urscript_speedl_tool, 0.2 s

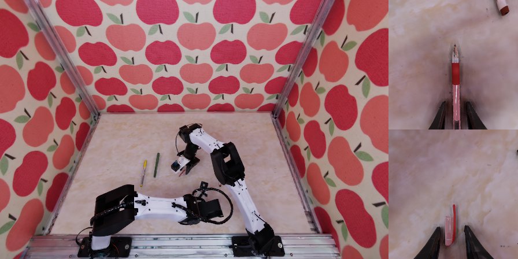R -57 871 450, -28 88 -37, -78 1 63, 35. L 16 871 267, 12 90 42, 95 2 -30, 29. Camera 886, -1 77 64, 100 1 0

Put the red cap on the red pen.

speedl(in_tool([-0.002, -0.004, -0.001, 0.00, 0.00, 0.00]), a=5) # right
rq_move(172) # right
speedl(in_tool([0.000, 0.000, 0.000, 0.00, 0.00, 0.00]), a=5) # left
rq_move(186) # left
